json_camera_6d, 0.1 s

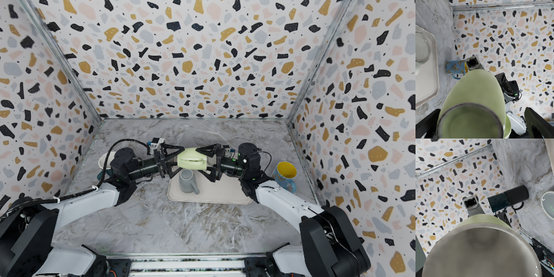R -30 77 670, -94 -17 29, 0 88 48, 81. L -94 68 664, 93 -26 25, 2 -64 -77, 94. Camera 792, 2 -64 -77
{"right": {"position": [-0.030, 0.077, 0.670], "rotation": [0.338, -0.450, 0.827, -0.004, 0.877, 0.480], "gripper": 0.081}, "left": {"position": [-0.094, 0.068, 0.664], "rotation": [-0.360, -0.721, 0.592, 0.021, -0.641, -0.767], "gripper": 0.094}}

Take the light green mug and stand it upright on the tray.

{"right": {"position": [-0.023, 0.077, 0.666], "rotation": [0.322, -0.467, 0.823, -0.004, 0.869, 0.495], "gripper": 0.040}, "left": {"position": [-0.105, 0.073, 0.668], "rotation": [-0.361, -0.706, 0.610, 0.028, -0.662, -0.749], "gripper": 0.095}}
